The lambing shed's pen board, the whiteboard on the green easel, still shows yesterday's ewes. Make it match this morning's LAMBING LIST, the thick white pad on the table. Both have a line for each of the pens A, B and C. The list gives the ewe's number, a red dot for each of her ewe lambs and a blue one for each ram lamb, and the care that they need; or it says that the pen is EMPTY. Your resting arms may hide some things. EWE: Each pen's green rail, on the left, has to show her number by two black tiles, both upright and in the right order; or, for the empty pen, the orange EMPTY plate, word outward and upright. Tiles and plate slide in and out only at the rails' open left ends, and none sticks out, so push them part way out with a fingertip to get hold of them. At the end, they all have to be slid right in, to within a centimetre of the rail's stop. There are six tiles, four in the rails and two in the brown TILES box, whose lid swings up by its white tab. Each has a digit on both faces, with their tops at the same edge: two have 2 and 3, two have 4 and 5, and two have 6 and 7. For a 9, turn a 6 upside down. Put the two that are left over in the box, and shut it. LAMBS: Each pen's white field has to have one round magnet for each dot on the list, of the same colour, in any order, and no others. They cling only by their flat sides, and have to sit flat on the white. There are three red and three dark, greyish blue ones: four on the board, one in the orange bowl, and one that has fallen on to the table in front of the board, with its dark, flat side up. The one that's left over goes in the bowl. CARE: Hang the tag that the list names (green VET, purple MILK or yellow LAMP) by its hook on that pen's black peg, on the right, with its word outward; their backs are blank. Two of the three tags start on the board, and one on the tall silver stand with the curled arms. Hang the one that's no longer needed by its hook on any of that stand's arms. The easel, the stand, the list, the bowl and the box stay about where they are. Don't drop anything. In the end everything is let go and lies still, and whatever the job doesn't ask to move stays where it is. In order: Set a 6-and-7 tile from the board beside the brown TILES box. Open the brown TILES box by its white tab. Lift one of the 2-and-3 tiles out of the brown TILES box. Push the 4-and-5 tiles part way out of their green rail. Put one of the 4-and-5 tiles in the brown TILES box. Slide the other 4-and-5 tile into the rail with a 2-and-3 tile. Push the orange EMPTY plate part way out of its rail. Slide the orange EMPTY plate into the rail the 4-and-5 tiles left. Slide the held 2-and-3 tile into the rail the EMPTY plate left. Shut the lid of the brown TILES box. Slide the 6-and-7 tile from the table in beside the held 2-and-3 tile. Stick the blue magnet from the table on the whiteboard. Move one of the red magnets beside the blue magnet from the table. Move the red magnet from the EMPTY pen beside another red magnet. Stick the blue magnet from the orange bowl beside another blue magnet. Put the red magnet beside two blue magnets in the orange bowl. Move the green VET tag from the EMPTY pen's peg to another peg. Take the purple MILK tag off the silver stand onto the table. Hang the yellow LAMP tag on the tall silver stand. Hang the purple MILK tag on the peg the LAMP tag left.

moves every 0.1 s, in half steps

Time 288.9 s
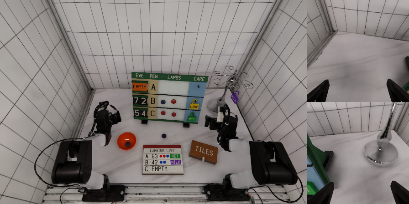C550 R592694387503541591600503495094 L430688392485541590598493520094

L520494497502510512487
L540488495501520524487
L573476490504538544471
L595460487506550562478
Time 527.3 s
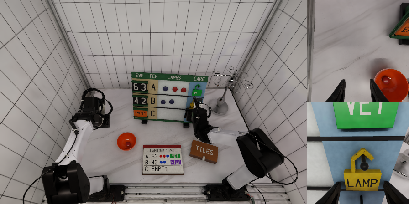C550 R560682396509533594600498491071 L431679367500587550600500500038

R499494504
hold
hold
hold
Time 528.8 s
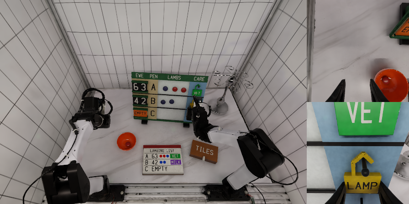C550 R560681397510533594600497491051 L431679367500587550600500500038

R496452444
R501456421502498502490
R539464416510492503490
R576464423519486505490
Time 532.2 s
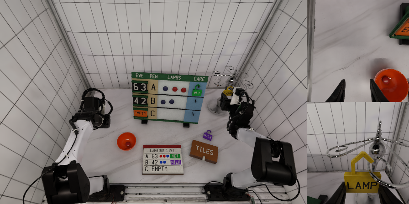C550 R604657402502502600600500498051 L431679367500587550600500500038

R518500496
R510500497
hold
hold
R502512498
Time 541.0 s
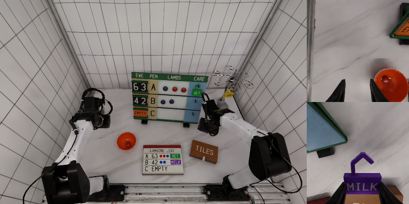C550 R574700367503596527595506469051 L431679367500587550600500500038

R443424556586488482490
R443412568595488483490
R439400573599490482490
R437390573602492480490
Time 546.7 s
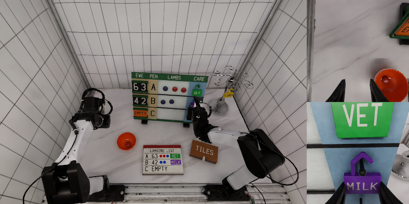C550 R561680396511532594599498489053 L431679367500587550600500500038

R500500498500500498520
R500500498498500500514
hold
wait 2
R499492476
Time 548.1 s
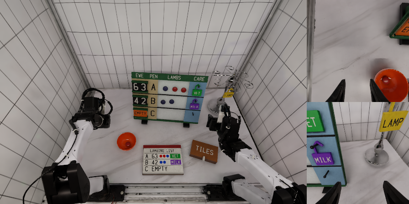C550 R586674375509536593599500490069 L431679367500587550600500500038

R524536456480478499500
R500528474486480500500
R492520483490484499500
R489512491494488499500
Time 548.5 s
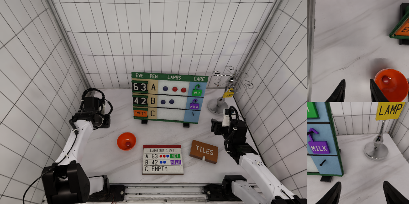C550 R590678370503543590600500497069 L431679367500587550600500500038

R491506495498492498500
R495502497
hold
hold
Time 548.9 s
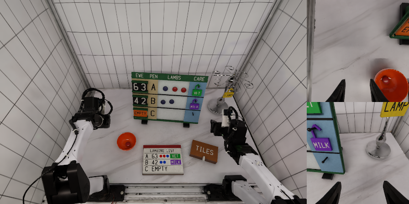C550 R589679370501544590600499500069 L431679367500587550600500500038

hold
hold
hold
hold
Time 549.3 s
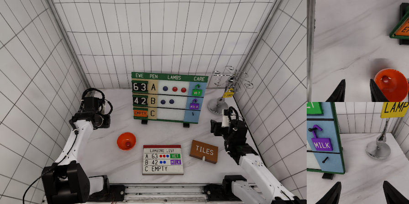C550 R589678370500543590600499500069 L431679367500587550600500500038

hold
hold
hold
hold
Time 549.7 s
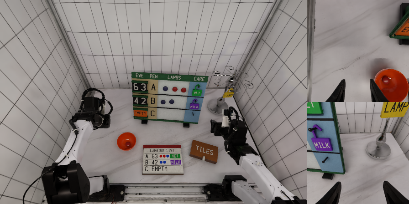C550 R589678370500543590600499500069 L431679367500587550600500500038

hold
hold
hold
hold
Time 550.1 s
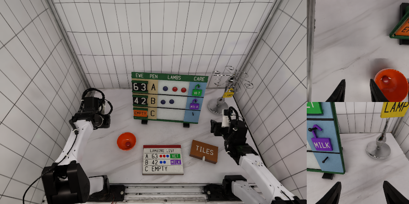C550 R589678370500543590600499500069 L431679367500587550600500500038

hold
hold
hold
hold
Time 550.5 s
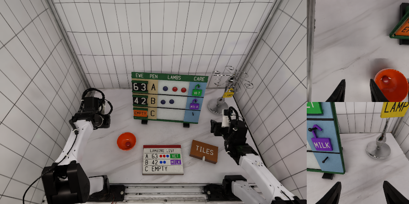C550 R589678370500543590600499500069 L431679367500587550600500500038

done
